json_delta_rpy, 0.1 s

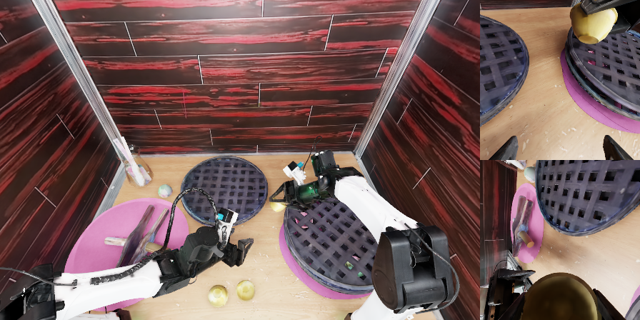R 345 -125 181, 13 79 -60, 18 -61 -77, 58. L 244 -6 143, 62 -64 -45, -59 -76 27, 75. Camera -75 -27 796, 70 3 -71, 2 -100 -3

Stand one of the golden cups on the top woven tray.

{"right": {"position": {"x": -0.1, "y": -14.6, "z": 0.7}, "rotation": {"roll": -5.4, "pitch": -6.6, "yaw": 0.5}, "grip": 0.60}, "left": {"position": {"x": -16.3, "y": 10.1, "z": -4.2}, "rotation": {"roll": 7.6, "pitch": 4.5, "yaw": -3.4}, "grip": 0.81}}
